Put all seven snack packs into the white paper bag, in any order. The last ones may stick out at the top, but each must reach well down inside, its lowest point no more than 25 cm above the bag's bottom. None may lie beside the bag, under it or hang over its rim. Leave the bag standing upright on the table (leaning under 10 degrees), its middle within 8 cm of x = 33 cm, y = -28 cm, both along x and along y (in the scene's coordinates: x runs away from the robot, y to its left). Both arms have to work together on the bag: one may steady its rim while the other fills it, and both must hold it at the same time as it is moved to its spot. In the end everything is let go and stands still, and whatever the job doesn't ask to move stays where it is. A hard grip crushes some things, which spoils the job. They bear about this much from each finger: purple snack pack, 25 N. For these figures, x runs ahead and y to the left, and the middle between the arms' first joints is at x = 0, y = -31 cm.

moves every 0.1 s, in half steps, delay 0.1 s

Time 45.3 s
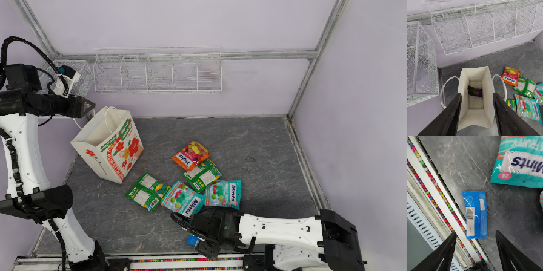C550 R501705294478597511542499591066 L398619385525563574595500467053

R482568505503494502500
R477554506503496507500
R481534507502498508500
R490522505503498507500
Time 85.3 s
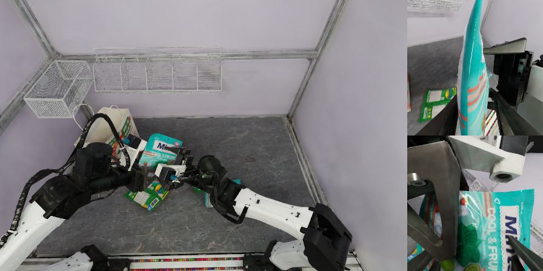C550 R463638339411498546537437569087 L461639333565553555574472439054

R498504496 L505478508508500495488
R498502496 L503486502504500498488
R496504495 L503492499503502499488
R497504493 L504492498502504497488
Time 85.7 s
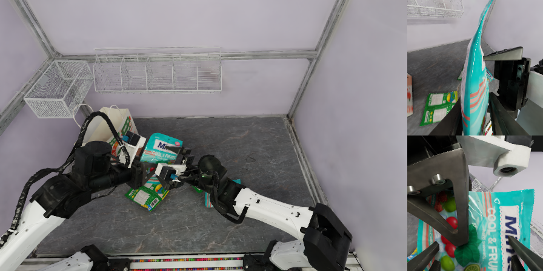C550 R463638339411498546537438569087 L461637335564550559576474440036

R497506493 L506492494502504497488
R497506493 L507492493502506497488
R497506493 L507492493501506496488
R496506495 L507492493501504496488
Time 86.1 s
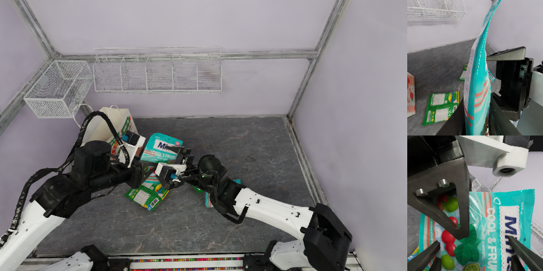C550 R463637339411498546537438569087 L461637335563550559576475440028

R496506495 L507492493499504494488
R496506495 L507494493499504494494
R496506495 L507494493499504494494
R496506495 L506494494499504494494
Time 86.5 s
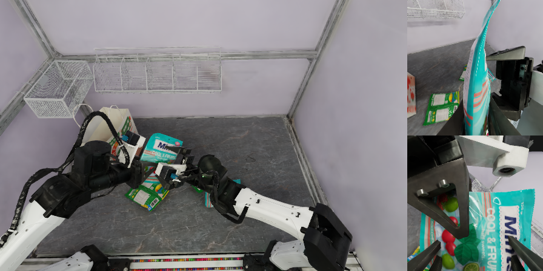C550 R463637339411498546537438569087 L461637335563550559576476440027

R498506496 L506494494499504494504
R498506496 L508494495
R498506496 L508494495
R497508498 L507496497
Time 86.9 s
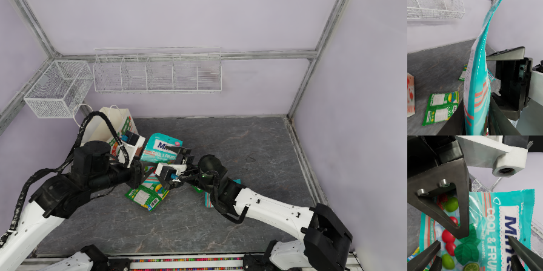C550 R463637339411498546537438569087 L461637335563550559576475440027

R497508498 L507496497
R498508499 L507496497
R497508498 L507496497
R497508498 L507498497
R498508499 L506498499
R498508499 L506498499
R498508499 L506498499
R498510499 L506498499
